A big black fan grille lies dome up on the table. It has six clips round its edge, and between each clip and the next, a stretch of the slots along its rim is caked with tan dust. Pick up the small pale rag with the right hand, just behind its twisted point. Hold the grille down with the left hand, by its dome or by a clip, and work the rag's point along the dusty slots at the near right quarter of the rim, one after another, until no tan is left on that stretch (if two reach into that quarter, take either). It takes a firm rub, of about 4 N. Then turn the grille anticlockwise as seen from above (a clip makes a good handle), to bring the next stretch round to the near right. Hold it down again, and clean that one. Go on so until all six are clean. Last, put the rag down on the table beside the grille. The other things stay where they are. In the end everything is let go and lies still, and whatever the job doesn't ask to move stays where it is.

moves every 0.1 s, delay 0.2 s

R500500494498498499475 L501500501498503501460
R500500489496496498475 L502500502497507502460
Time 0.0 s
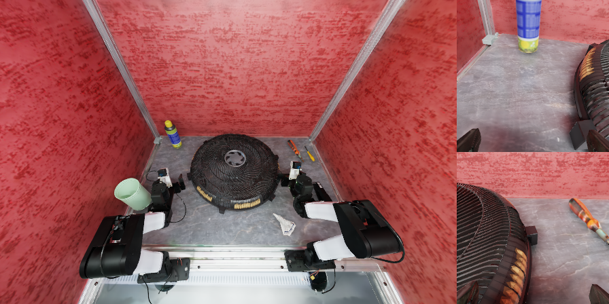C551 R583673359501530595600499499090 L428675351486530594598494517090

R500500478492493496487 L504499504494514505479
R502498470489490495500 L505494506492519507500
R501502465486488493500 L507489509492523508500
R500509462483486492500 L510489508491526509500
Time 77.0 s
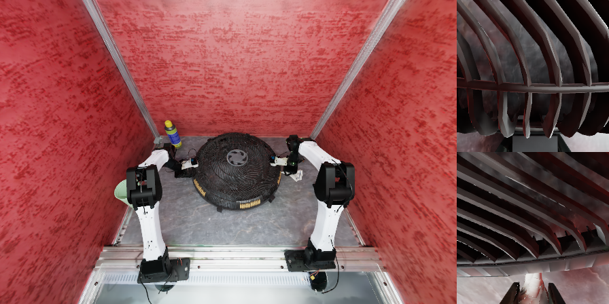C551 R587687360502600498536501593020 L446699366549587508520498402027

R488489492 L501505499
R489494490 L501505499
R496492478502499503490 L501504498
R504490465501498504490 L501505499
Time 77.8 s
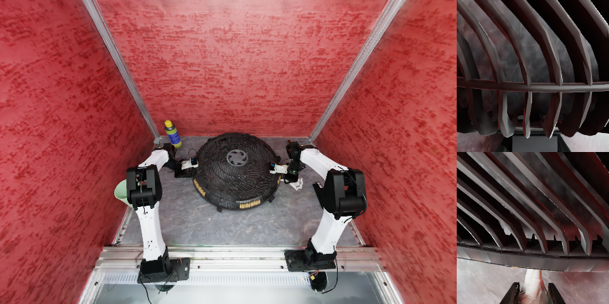C551 R583686350501600497534502594020 L446699366549587508520498402027

R496494481502500503490 L501504498
R502492468502499504490 L501505499
R491489474502499504490 L501505498
R484486490503500502490 L501505498
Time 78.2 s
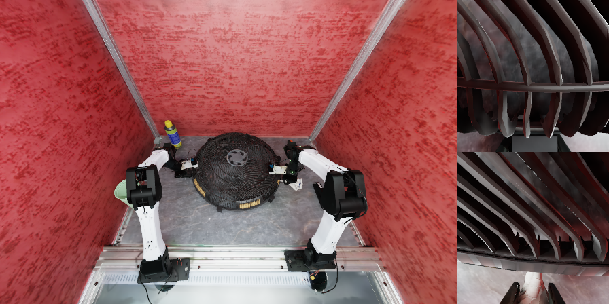C551 R582687346501600497535503594020 L446699366549587508520498402027

R489492499504501499490 L501505498
R491498498503501500490 L501504498
R489495494503501502490 L501505498
R487492489503500504490 L501504498
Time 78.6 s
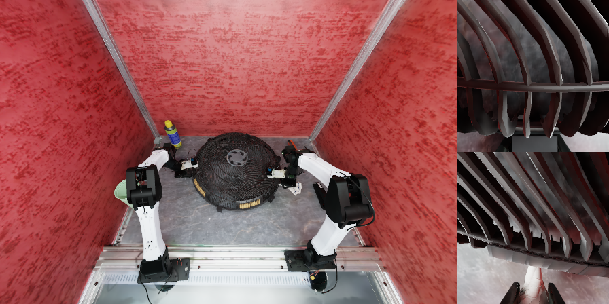C551 R579685343503600497534502594020 L446699366549587508520498402027

R488493486503500505490 L501505498
R491493486503499505490 L501505498
R507490486504500505490 L501505498
R523486486504501505490 L501505498
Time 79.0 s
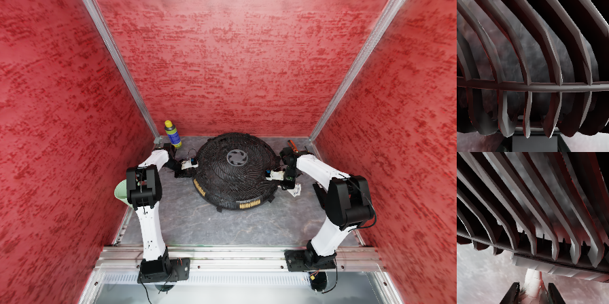C551 R577686339504600496534503594020 L446699367549587508520498402027

R526485489504501503490 L501504498
R537481497504501500490 L501505498
R540482500502500498490 L501505498
R542481500501500497490 L501504498
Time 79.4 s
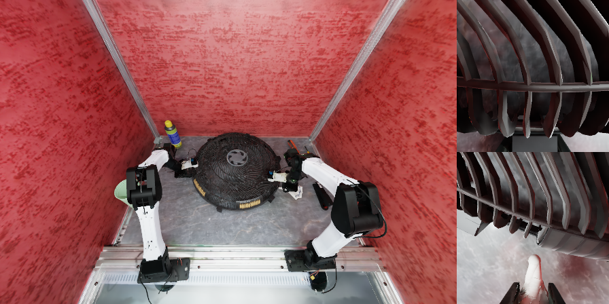C551 R579683337497600499534502594020 L446699367549587508520498402027

R536481499501499496490 L501504498
R530483501501499496490 L501505498
R526486500500499496490 L501505498
R526487502499500496490 L501505498
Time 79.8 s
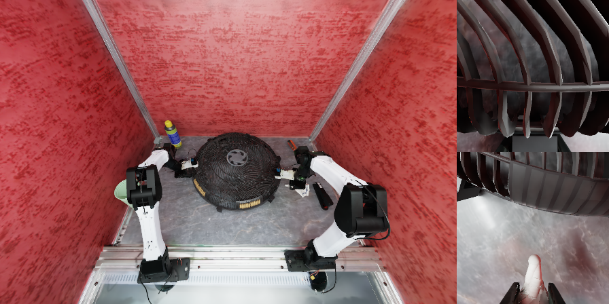C551 R587680339496600500534501594020 L446699367549587508520498402027

R526491501499500496490 L501505498
R524495499497501496490 L501505498
R523496497497501496490 L501505498
R523495498497501496490 L501504498
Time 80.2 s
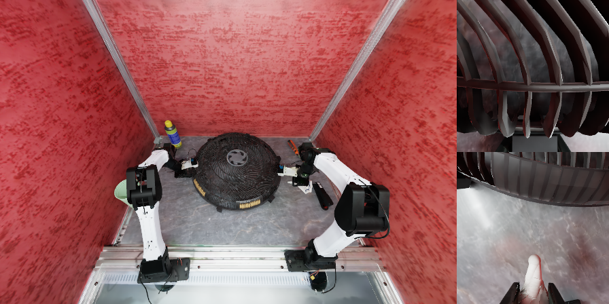C551 R590677342496600502533499594020 L446699367549587508520498402027

R523494498498501496490 L501504498
R522495497498501496490 L501505498
R520496495498501496490 L501505498
R518497493498501496490 L501504498
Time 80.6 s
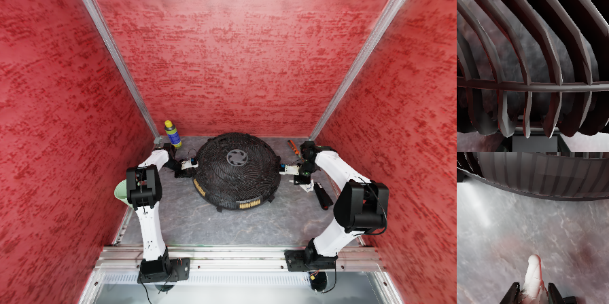C551 R592676343496600502533499594020 L446699367549587508520498402027

R517497493498502496490 L501504498
R517498493498502496490 L501504498
R517498493498502496490 L501505498
R515498494498501496490 L501504498
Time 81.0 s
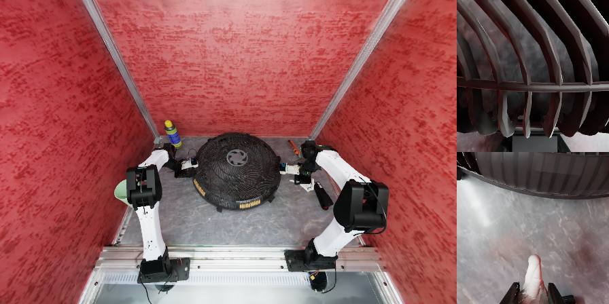C551 R592676343496600501533500595020 L446699367549587508520498402027

R511498495499500497490 L501505498
R506498497 L501505498
R503498499 L501504498
R501498499 L501504498
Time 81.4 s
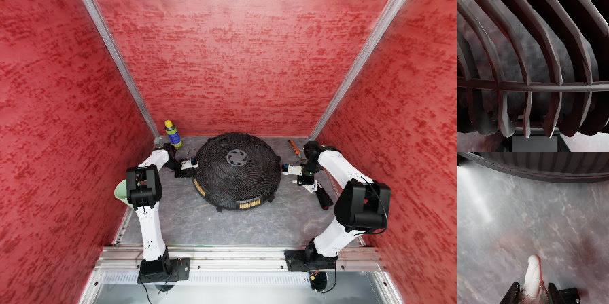C551 R596676342499600499534501594020 L446699367549587508520498402027

R500498500 L501505498
R500498500 L501505498
R500498500 L501505498
R500498500 L501504498
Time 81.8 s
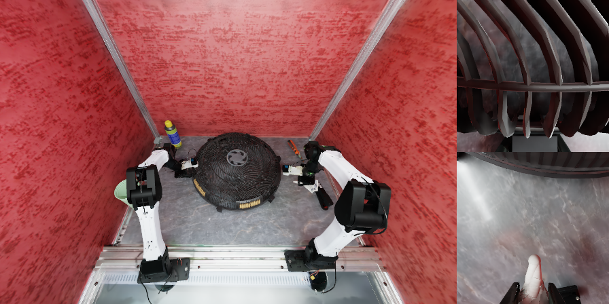C551 R596676342499600499533501594020 L446699367549587508520498402027

R500498500 L501505498
R500498500 L501504498
L501504498
L501505498
L501505498
L501505498
L501504498
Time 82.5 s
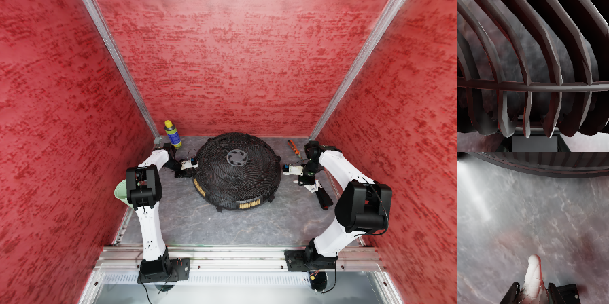C551 R596675342499600500533500594020 L446699367549587508520498402027

L498498499497493500490
L495492500496488500490
L494494495495481500490
L493495491493475500490
L495495483493472500490
L496496476493472501490
L499497467492470501490
L500497462492470501490
